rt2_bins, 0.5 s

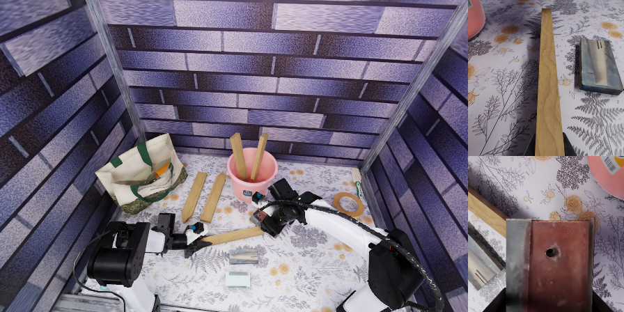R 297 -85 110, 25 30 -92, 77 -64 0, 62. L 261 145 28, 19 -88 -42, -98 -21 0, 18. Camera -115 51 885, 70 -1 -71, -1 -100 1

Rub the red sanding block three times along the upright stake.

0 82 121 125 128 128 172 138 127 128 134 127 130 127 152
